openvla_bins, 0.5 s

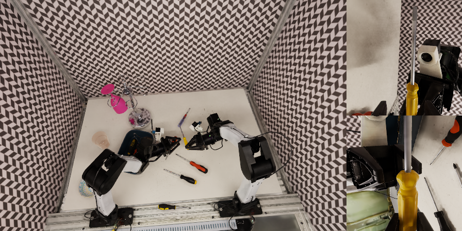R 77 161 929, -89 41 21, 39 43 81, 17. L 25 138 953, 90 -28 35, 12 -60 -79, 42. Camera 993, -3 -55 -84

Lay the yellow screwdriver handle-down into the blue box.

128 128 128 128 128 128 0 141 123 133 128 128 128 122
